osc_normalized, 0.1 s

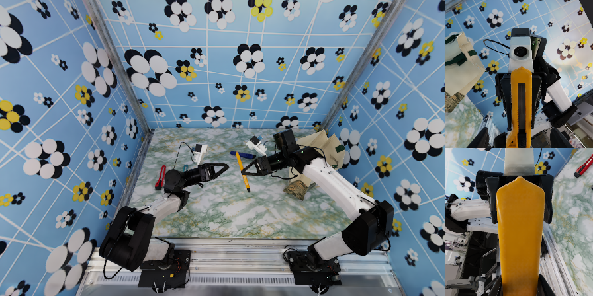R 240 -10 308, -21 94 -27, 52 -13 -85, 27. L 261 66 309, 20 -95 25, -53 11 84, 54. Camera -120 71 885, 64 0 -77, 1 -100 0

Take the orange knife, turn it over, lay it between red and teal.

[-0.004, 0.000, 0.004, 0.006, 0.002, 0.006, 0.67, 0.016, -0.047, 0.018, 0.000, 0.000, 0.000, -0.19]
